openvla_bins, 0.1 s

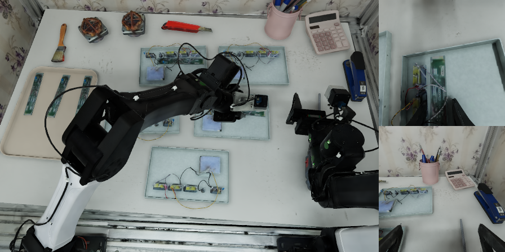R 317 -66 677, 13 -83 54, 99 10 -8, 95. L 153 -46 783, 66 19 73, -14 98 -13, 30. Camera 718, -1 -42 -91

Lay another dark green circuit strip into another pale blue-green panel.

128 128 128 128 128 128 255 128 127 123 128 128 128 80
